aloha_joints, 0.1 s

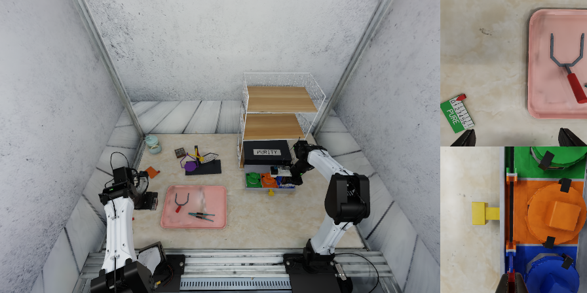R joints 0 104 79 -64 -18 -89, 333 -258 88, 1 31 -95, 100 -3 0, 6. L joints 22 59 56 -69 7 20, 198 363 157, 32 -1 -95, 0 -100 1, 72. Camera -135 56 890, 66 0 -75, -1 -100 0
[0.377, 1.036, 0.977, -1.213, 0.121, 0.355, 0.78, -0.007, 1.810, 1.371, -1.126, -0.307, -1.551, 0.06]

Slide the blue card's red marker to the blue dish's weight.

[0.377, 1.036, 0.977, -1.213, 0.121, 0.355, 0.77, -0.050, 1.818, 1.373, -1.138, -0.307, -1.585, 0.00]
